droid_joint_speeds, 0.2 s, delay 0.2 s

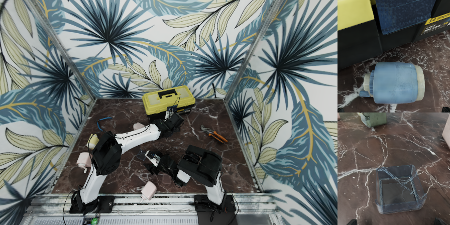R joints 57 114 24 67 -1 -2, 216 44 23, 46 79 -40, 86 -50 0, 75. L joints -52 129 105 -32 -33 -38, 418 -79 109, 71 -5 -70, -7 -100 0, 92. Camera -42 -63 801, 62 -2 -78, -1 -100 1

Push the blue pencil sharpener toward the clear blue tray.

[0.00, 0.00, 0.00, 0.00, 0.00, 0.00, 0.18, 0.06, 0.09, -0.04, 0.21, 0.09, 0.12, 0.00]
